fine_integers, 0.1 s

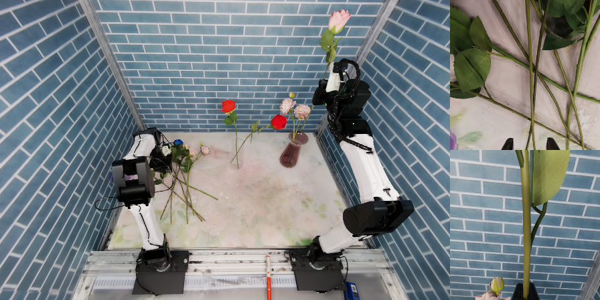R 492 -305 521, 100 -1 4, -2 -99 10, 4. L 375 341 107, -1 -16 -99, 0 -99 16, 26. Camera -145 73 876, 65 -2 -76, -1 -100 1
49237,-30471,52119,21208,940,21994,363,37450,34144,10678,29769,-28,-197,2622

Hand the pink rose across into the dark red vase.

49266,-30421,51903,21206,938,21993,0,37434,34054,10605,29750,-60,-330,2624
